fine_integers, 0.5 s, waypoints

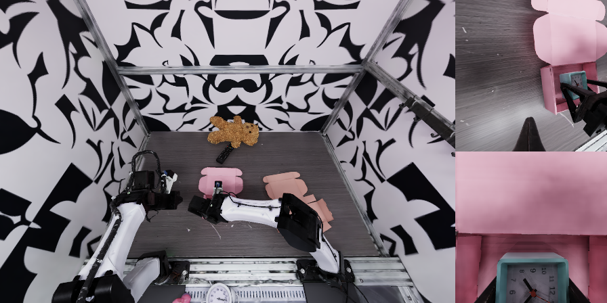R 244 98 36, 49 -4 -87, -5 -100 1, 62. L 241 256 118, 37 -44 -82, -17 -90 40, 0. Camera -48 65 802, 62 -1 -78, -1 -100 0
24370,9823,3577,30124,-699,7987,6220,24149,25551,11772,26375,-1157,5637,0

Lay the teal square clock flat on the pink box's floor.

24281,9432,2065,30031,-648,7862,6210,24144,25557,11753,26382,-1145,5638,0
